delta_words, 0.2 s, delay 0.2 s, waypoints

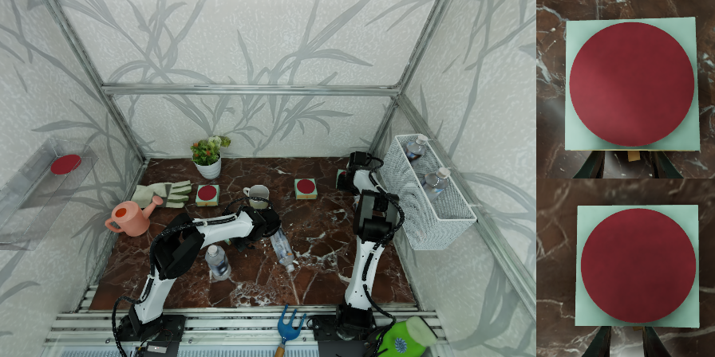R 357 860 653, 10 90 42, 97 0 -23, 29. L -108 872 411, -36 88 30, 68 3 73, 40. Camera 896, 1 77 63, 100 -1 0

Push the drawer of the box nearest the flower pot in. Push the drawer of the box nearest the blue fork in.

R right 2 down 4 away 7 tipaway 2 tipright 1 close 1 L left 3 up 4 away 6 tipaway 1 cw 1 tipright 1 open 1
